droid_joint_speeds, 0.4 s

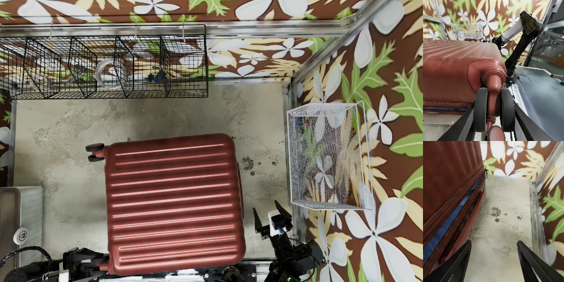R joints -51 70 36 -22 -54 -50, 275 -422 127, 83 26 -50, 29 -96 -1, 72. L joints -14 34 15 6 71 6, 134 105 212, 7 -99 -9, -99 -8 11, 46. Camera 449 -241 933, 7 0 -100, -2 -100 0

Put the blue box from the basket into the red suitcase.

[0.00, 0.00, 0.00, 0.00, 0.00, 0.01, 0.20, 0.00, 0.05, -0.06, -0.08, 0.03, 0.28, 0.98]
